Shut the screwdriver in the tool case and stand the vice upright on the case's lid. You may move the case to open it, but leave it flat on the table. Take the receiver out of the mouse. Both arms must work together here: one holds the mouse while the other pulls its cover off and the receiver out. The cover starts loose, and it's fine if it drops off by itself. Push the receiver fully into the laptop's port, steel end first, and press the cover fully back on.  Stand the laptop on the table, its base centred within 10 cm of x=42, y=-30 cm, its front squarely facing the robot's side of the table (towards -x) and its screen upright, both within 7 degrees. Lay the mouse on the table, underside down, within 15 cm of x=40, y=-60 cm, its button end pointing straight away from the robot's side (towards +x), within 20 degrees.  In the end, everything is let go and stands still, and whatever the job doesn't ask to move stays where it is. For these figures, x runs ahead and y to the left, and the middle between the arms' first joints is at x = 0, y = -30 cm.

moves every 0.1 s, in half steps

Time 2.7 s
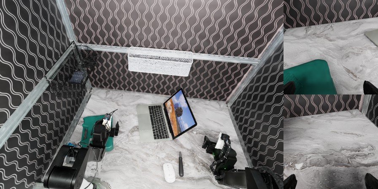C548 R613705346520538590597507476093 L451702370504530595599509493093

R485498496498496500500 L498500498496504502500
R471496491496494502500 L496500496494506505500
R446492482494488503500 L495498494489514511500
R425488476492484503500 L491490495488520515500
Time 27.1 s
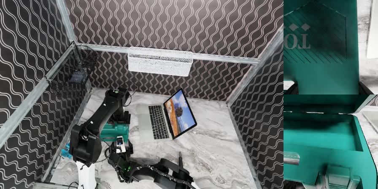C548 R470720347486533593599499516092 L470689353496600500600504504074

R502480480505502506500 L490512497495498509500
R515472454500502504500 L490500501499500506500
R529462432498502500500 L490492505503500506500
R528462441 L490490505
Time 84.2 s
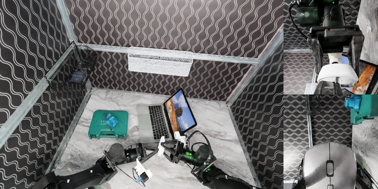C548 R523670317405502530501600498058 L521665315598492518508600499013

L494502503
L496502502
L502506498
L504506498
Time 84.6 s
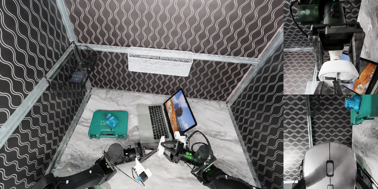C548 R523670317405502530501600498058 L519664316598491519509600500013

L504504498
L504504500
L504504500
L502504502
L502504502
hold
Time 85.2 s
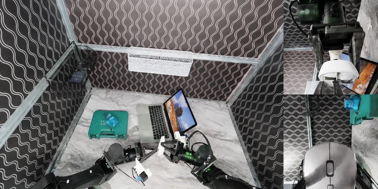C548 R523670318405502530502600497058 L520665316598492520509600500013

hold
hold
hold
L500500500500500502514
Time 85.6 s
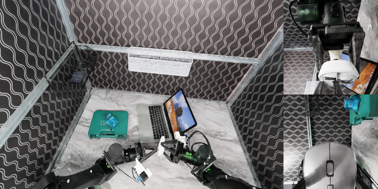C548 R523670318405503530502600497058 L520665316598492520509600500015

L500502500500500502505
hold
L502502498500502502495
hold
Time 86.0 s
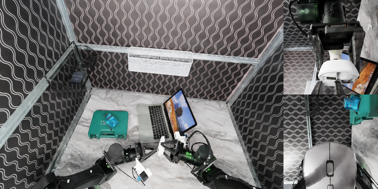C548 R523670318405503530502600497058 L520665316598492520509600500018

hold
hold
hold
L500496500
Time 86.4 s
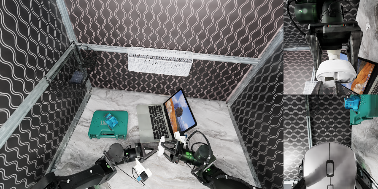C548 R523670318405503530502600497058 L520666316598493520508600499018

L502494500
L502494498
L504496496
L503498494
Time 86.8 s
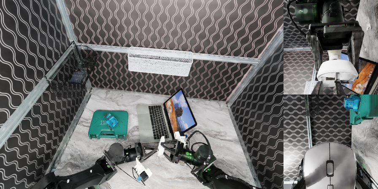C548 R523670318405503530502600497058 L520665316598493520508600499018

L503498494
L504498496
hold
hold
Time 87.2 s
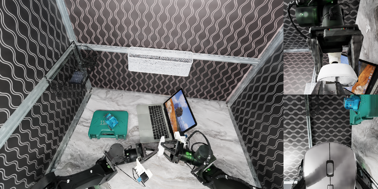C548 R523670318405503530502600497058 L521665315598493518507600499018

hold
hold
hold
hold
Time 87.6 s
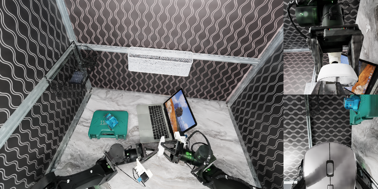C548 R523670317405503530502600497058 L521665315598493519507600499018

L498498500
hold
hold
L498498500
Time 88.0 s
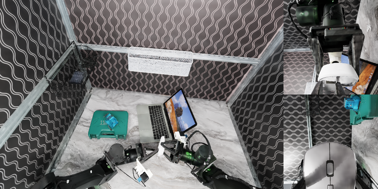C548 R523670317405502530502600497058 L520665315598492519508600500018

hold
hold
L498502500500500500495
L498502500500500500495
L498502500500500500492
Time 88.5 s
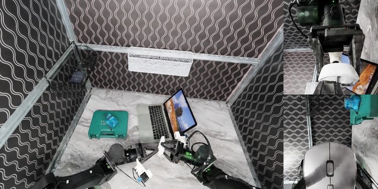C548 R523670317405502530502600497058 L520665315598492519508600500014

L498502500500500500493
L500502498500500500494
L500502498500500500495
L500502498500500500495
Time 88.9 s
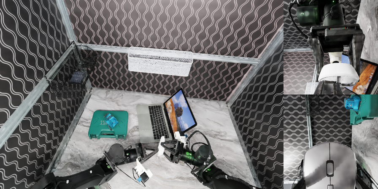C548 R523670317405502530502600497058 L520665315598492519508600500013

L498502500500500500505
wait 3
L498502500
L496502500
L488502503
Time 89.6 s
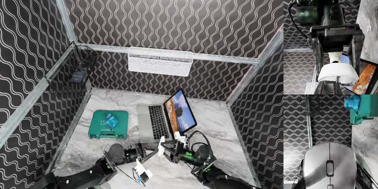C548 R523670317405502530502600497058 L520665315598492519508600500013

L481500506
L477500509
L479502506
L482506504
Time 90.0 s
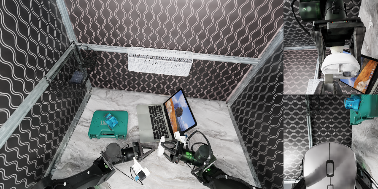C548 R523670317405502530501600498058 L517664317597491520509600501013

L484508502
L484508502
L484508504
L488510501494502503500
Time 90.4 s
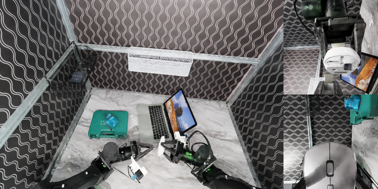C548 R523670317405502530501600498058 L514663318597490520510599503013

L494514501494502503500
L498512498492502503500
L498512500492502503500
L498510500494502503500
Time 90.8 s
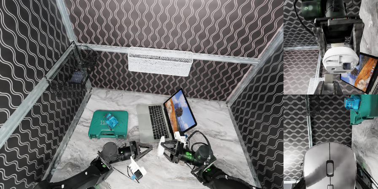C548 R523670317405502530501600498058 L514664317598490519510600502013

L498510502494500503500
L500510502494500503500
L500508500
L500506500
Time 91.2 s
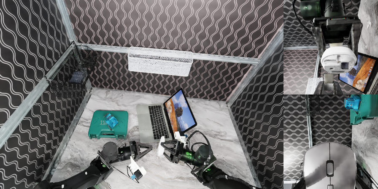C548 R523670317405502530501600498058 L514664317598491519509600500013

L500504500
hold
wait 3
R508510497500500498500
R513520493498500496500
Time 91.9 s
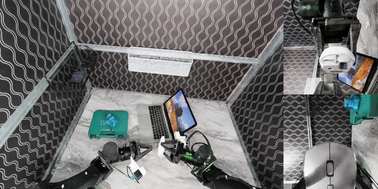C548 R523671317405503530502600497058 L514665317598492520508600499013

R531544487497500492500
R538554482499498488500
R534542480501496490500
R528530479503494494500
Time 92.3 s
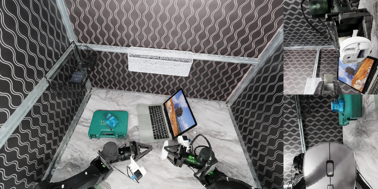C548 R529680316406510532508599492058 L514665317598492520508600499013

R522522477506492495500
R522522479506492495500
R518516482506492495500
R512510485508494497500
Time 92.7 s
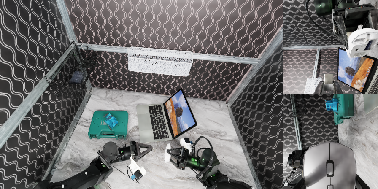C548 R533685314406513531511599492058 L514665317598492520508600499013

R509508487506494497500
R509508487504494498500
R509506489504496498500
R509508489
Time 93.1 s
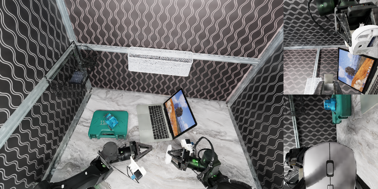C548 R534687313406514530512599493058 L514665317598492520508600499013

R509512487
R507506489
R503500492
R501496494504494500500
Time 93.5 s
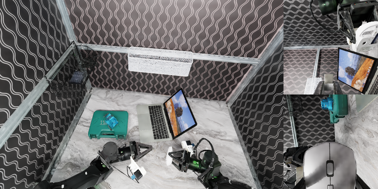C548 R535689312406515530513599492058 L514665317598492520508600499013

R500494496504496500500
R500494496
R500494496
R500492496
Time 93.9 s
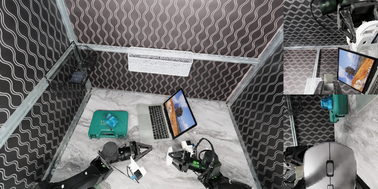C548 R535689312405515529514599493058 L514665317598492520508600499013

R500494498
R500496500
hold
hold
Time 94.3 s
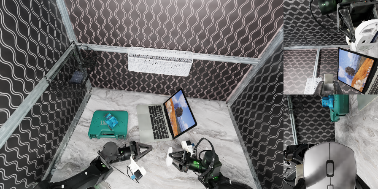C548 R535688311405515528514599494058 L514665317598492520508600499013

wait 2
R498496502
hold
R498496502
R498496502
R500496502
R507498505502504496500
R515500506501508494500
R533504508502516482500
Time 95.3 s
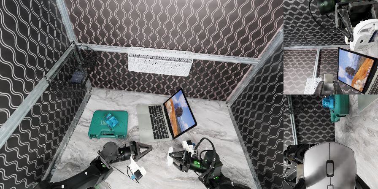C548 R537687311406516530515599495058 L514665317598492520508600499013

R550512513499524474500
R562520513496528464500 L500504504496498500500
R568536515489528457500 L501506508490498499500
R572550510482528450500 L500516514478494500500
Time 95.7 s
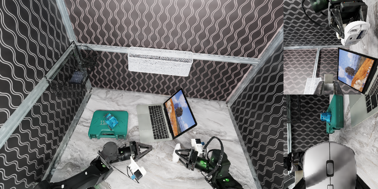C548 R545684315414526543528596498058 L514665317598492520508600498013

R575558506478526446500 L500524522466490500500
R575558502478522444500 L499534530454484501500
R576556500478518444500 L500542536446480502500
R576552496476514444500 L498546538442480502500
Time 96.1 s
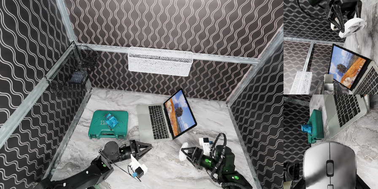C548 R556688318429548551549586489058 L513669321596496527510598482013

R576546494476510444500 L498546540442478500500
R574546494474506445500 L501544542442478500500
R574544494472504445500 L501540542443476498500
R574544492470500445500 L503536542443474498500
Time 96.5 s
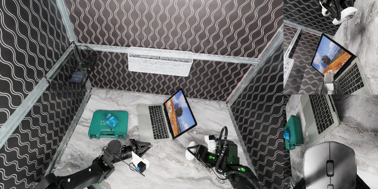C548 R567691320446568549569570479058 L512677326593505536512590458013

R575540490468498445500 L503532542445474496500
R575538488468494447500 L503532544445472496500
R575536486466490447500 L503534542447472494500
R573534484462486450500 L502534540447472494500
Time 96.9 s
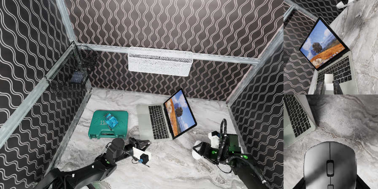C548 R578693321464584540584548474058 L511683332587514547520577440013

R573532484461484452500 L502534538447472494500
R572532482457482456500 L504532540449470494500
R572532478455480459500 L504534540449470494500
R570530476453478461500 L502538538451468493500
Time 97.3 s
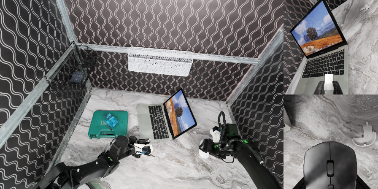C548 R589695323480595524594526476058 L511689337581523554531561427013

R568526474452476463500 L502538538451466493500
R565524473452476467500 L502538538453466493500
R563524471451476471500 L502536540453464493500
R549522466455480479500 L500538540455462493500
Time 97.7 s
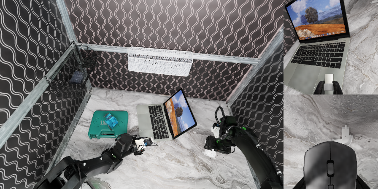C548 R598697324493600507598508484058 L510696341572534560545543422013

R536520466462484484500 L500540538455462493500
R522516463471488489500 L500542538457460493500
R512514464477494492500 L500542538459460492500
R507512469479498496500 L500540538461458492500
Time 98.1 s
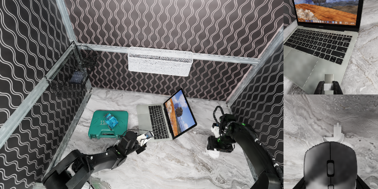C548 R602697323498600500599502489058 L510702345562544565560526424013

R505512471482500498500 L500540540461458492500
R503512473482500500500 L500540538463456492500
R503514475484500500500 L498538536467460494500
R502512478486502500500 L497534527473466495500
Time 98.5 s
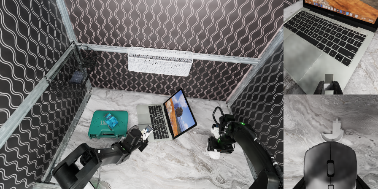C548 R602698322498600495599501490058 L509708350551553568575512434013

R500508484490502499500 L496530523477470496500
R501504490 L500524520481474496500
R499502494 L502522520484478498500
L502520518486480498500
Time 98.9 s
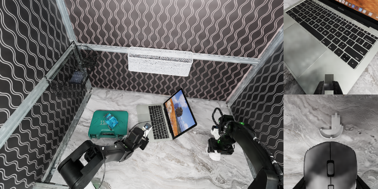C548 R602699320499600492599500490058 L509711352545557569582505443013

L502518514488484499500
L502518514488484499500
L502518514488484501500
L503516512492486501500
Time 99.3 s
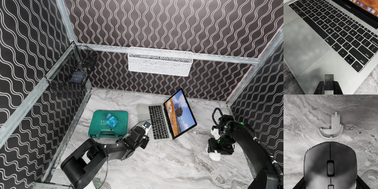C548 R602699320499600491599500489058 L508712353540560569586501449013

L503512508494490503500
L502510504496494502500
L503508506
L505506506
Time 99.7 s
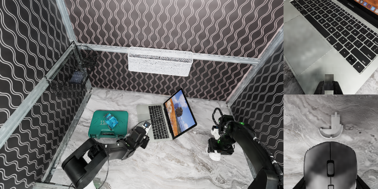C548 R602699320499600491599500489058 L508713353539561569587500451013

L505506506
L504506504
L502504502
hold
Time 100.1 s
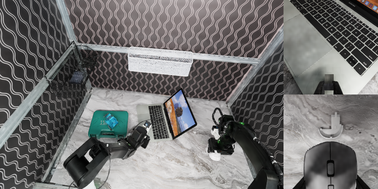C548 R602699320499600491599500489058 L509714354538562569588501452013

hold
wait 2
R501506510 L500504500
R502514516 L500508500
R504530536 L502516500
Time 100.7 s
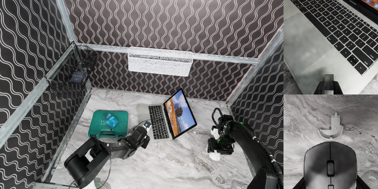C548 R602700320499600491599500489058 L509715354537563569588501452013

R506544552 L502520500
R507552562 L504518502
R507552562506500499500 L502514502
R506540554508500499500 L500510500
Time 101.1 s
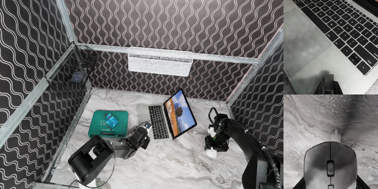C548 R603709327498599489599500489058 L509718354537563568588501452013

R505534546508500499500 L500508498
R504528538508500499500 L498508496
R504528532506500499500 L498510496
R503524526 L495510494
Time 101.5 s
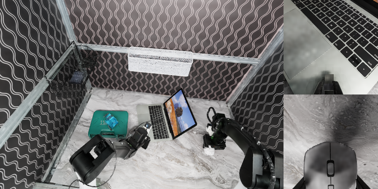C548 R604713332499600491599500489058 L510718354537562569588501452013

R502518520 L495508494
R500516516 L495508494
R500516514 L495506494
R501520512 L495508494
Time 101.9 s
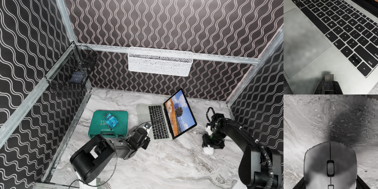C548 R604715334499600492599500489058 L509719354537562569588501452013

R499520508 L498506496
R498520504
R498518500
R498516496 L500500500500500500514
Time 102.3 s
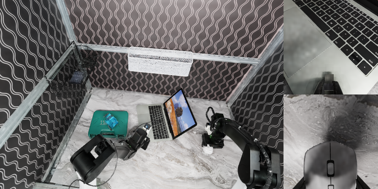C548 R605716335499600494599500489058 L509719354538562569588501452015

R497516494 L498502498500500500505
R497516492 L498502498
R497516490 L500502498500500500495
R497516490
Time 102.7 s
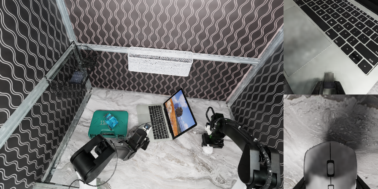C548 R605717335499600494599500489058 L509720354538562569588501452018

R497514490
R497508494
hold
hold
